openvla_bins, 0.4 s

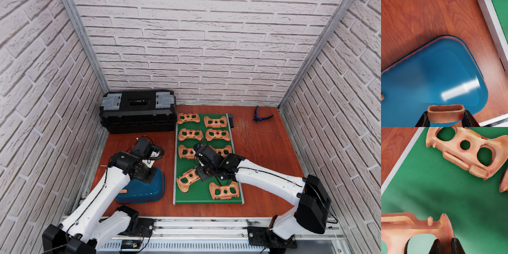R 54 193 823, -29 22 93, 84 -41 36, 12. L -189 207 780, 1 38 92, 91 38 -17, 29. Camera 900, 4 -60 -80

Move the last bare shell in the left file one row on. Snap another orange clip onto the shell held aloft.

107 95 148 128 76 58 0 176 120 128 130 169 202 0
